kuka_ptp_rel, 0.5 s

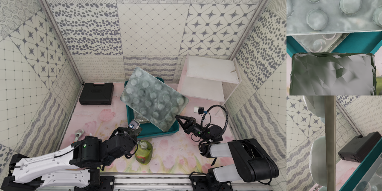R joints 9 83 11 86 -47 48, 280 -136 215, 55 82 15, 71 -36 -61, 4. L joints -77 51 60 -56 -40 -17, 157 111 275, 73 -37 -58, -58 -78 -23, 51. Camera -119 55 884, 64 0 -77, 0 -100 0

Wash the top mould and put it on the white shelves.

R: PTP_REL {A1 -0.18, A2 -0.06, A3 -0.05, A4 0.11, A5 -0.11, A6 -54.72}
R: GRIP(0.0)
L: PTP_REL {A1 0.44, A2 0.21, A3 0.48, A4 -0.28, A5 0.69, A6 0.17}
L: GRIP(46.6)
